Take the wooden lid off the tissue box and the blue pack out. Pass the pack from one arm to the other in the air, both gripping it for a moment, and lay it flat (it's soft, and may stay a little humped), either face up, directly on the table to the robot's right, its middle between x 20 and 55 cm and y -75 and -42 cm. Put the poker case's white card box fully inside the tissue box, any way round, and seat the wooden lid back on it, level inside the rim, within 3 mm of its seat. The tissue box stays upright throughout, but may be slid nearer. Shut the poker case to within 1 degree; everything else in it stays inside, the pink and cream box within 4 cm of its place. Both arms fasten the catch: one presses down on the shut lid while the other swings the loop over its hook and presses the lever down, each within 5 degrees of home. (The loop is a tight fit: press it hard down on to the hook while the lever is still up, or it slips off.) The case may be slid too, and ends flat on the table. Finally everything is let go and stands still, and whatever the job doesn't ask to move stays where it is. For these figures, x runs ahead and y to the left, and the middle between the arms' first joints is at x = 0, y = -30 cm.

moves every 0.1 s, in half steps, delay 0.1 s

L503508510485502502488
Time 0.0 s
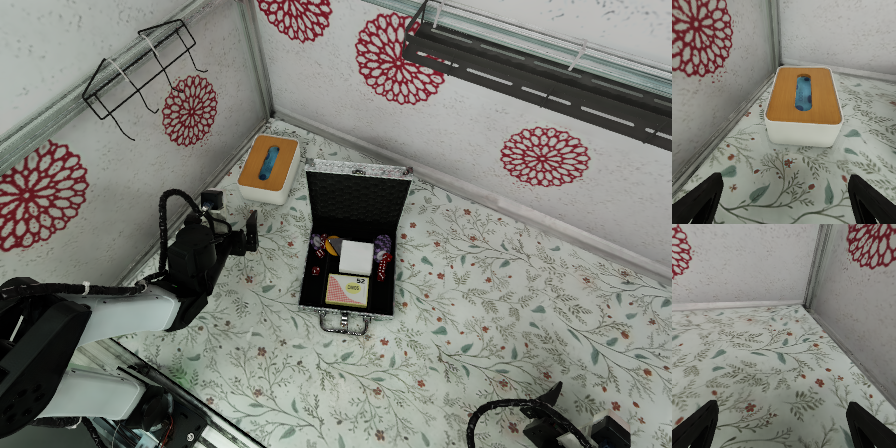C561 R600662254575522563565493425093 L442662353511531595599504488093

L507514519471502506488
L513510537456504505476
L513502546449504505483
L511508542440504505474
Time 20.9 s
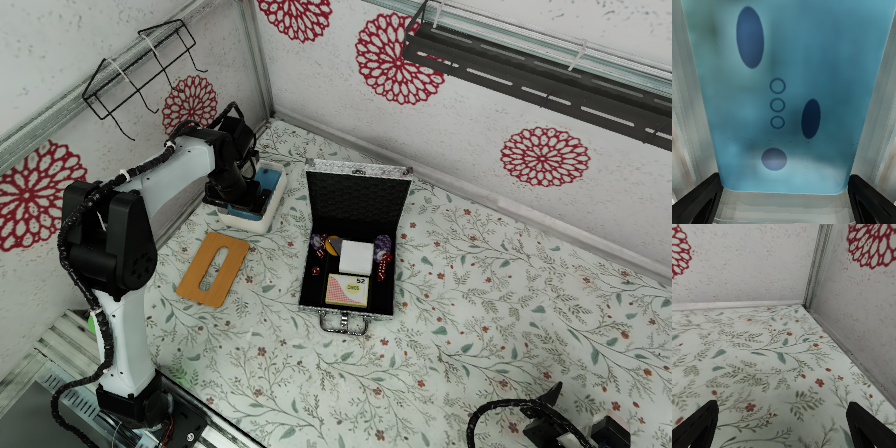C561 R600662254575522563565493425093 L443681364501600509596501473092

L502520511
L501526509
L501528506
L501526506
L501526506
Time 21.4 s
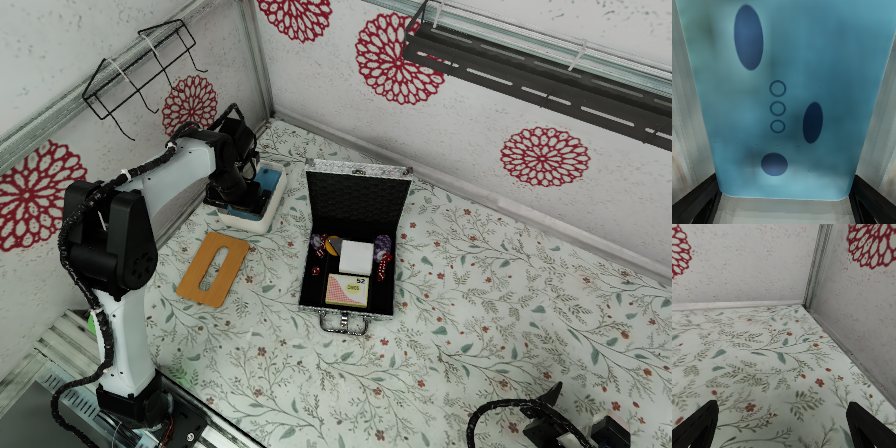C561 R600662254575522563565493425093 L443681364501600509596501473092

L501526506
L501526506
L501532506500500500493
L501536506500500500493
L501532506500500500495
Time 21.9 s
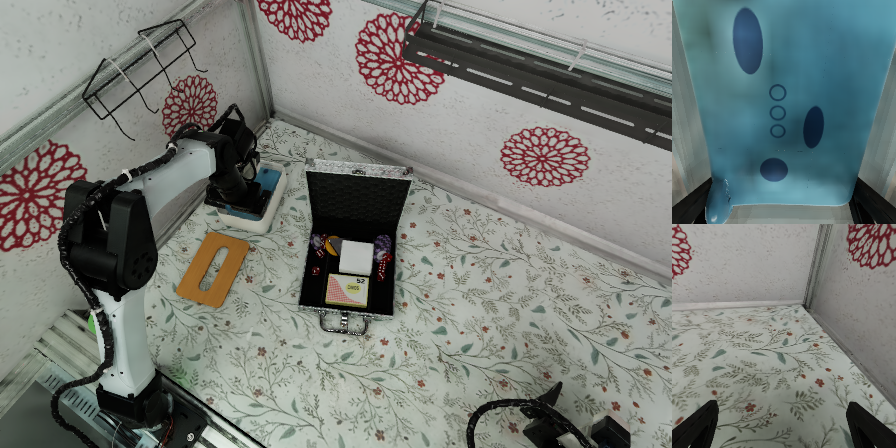C561 R600662254575522563565493425093 L443682364501599510596501473087

L501526506
L500522504
L502522503
L501522502
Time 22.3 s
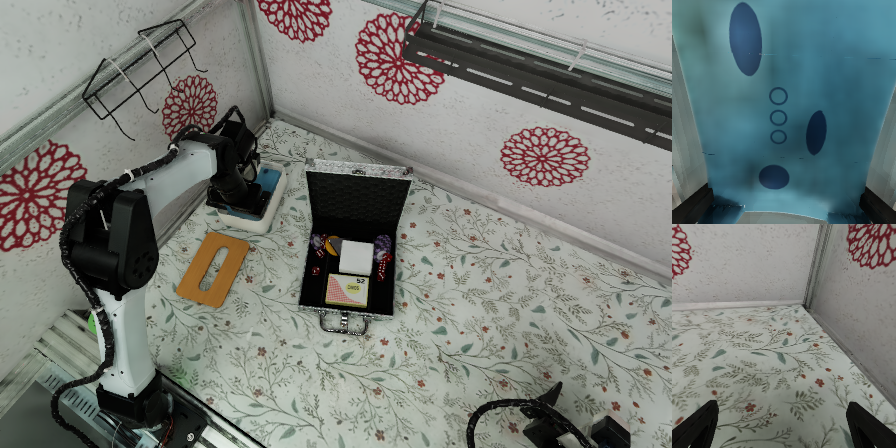C561 R600662254575522563565493425093 L443683364501599510596502473085

L501520502
L501520502
L500518500
L500518500
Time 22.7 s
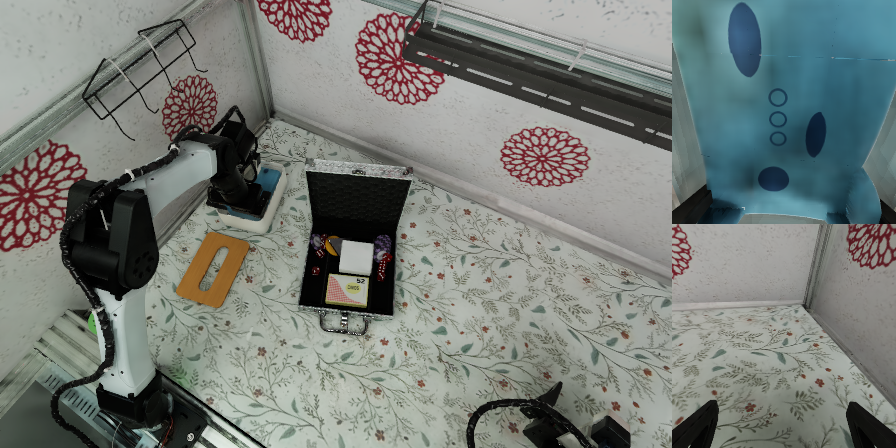C561 R600662254575522563565493425093 L443683364501599510596502473085

L500518500
L500518500
L500518500
L500518500
L500518500
L500518500
L500518500
L500518500
L500516500
L500516500497500499490
L500514500497500499490
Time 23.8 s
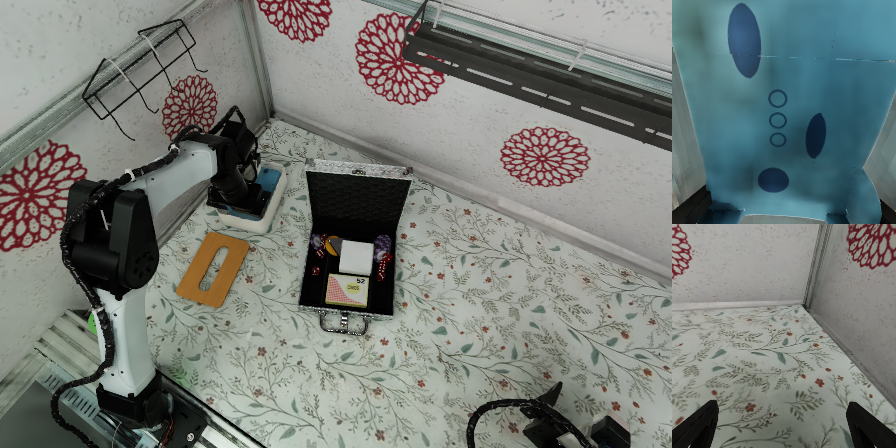C561 R600662254575522563565493425093 L443684364501599510596502473082

L499514498497500499492
L498514497496500500495
L498500492496500500495
L497486490494500501500
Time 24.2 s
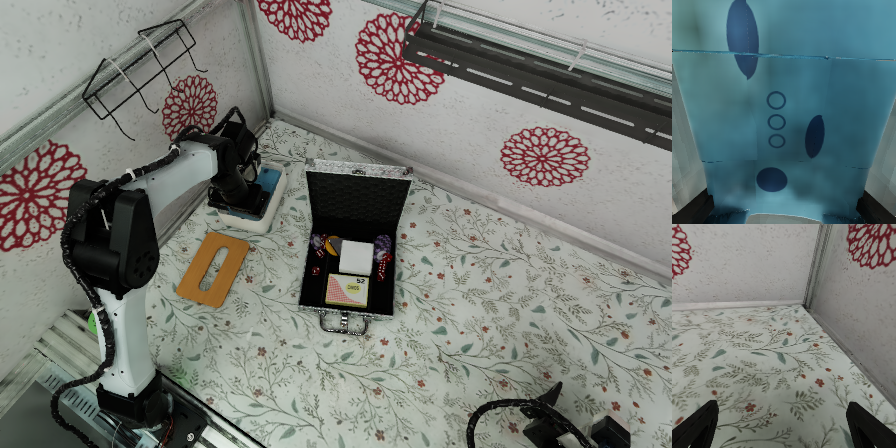C561 R600662254575522563565493425093 L443684364501599510596501473079

L495470487493500500506
L495454484491500501500
L495422484494500501500
L497392488
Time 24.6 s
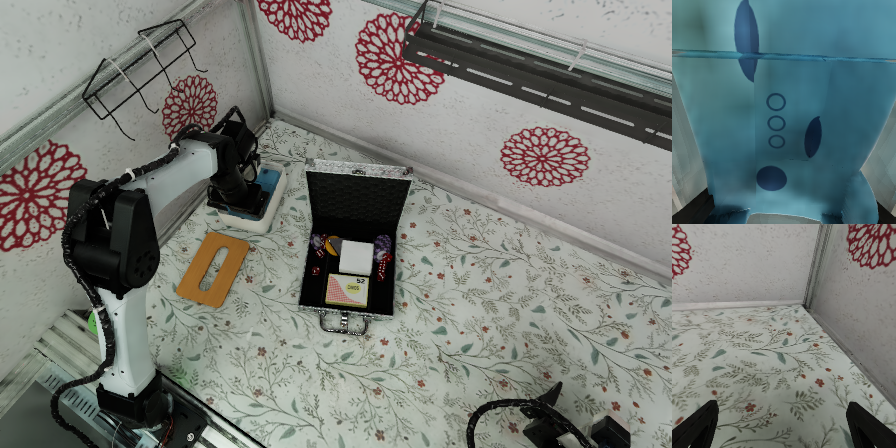C561 R600662254575522563565493425093 L442681362500600505596502473079

L498358492513500495500
L498336492525500492500
L494326474531500489500
L494354478527500491500
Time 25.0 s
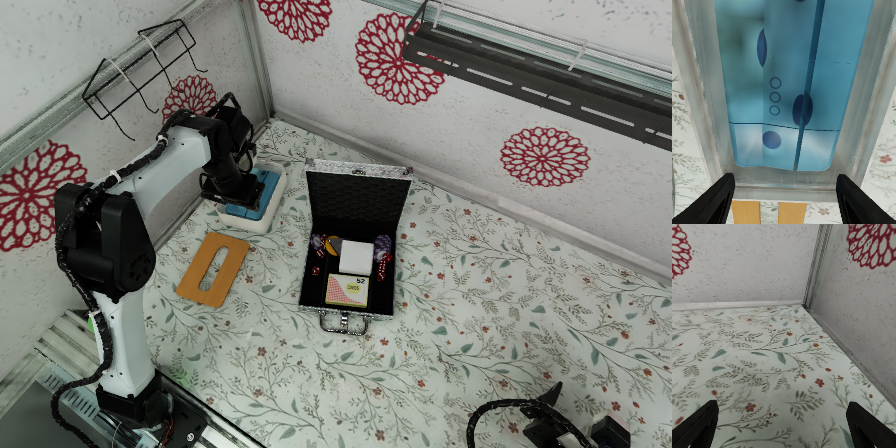C561 R600662254575522563565493425093 L442667362501599511596502473075

L493362469527500491500
L493392469521502492500
L491404466519502493500
L495418475518502494500
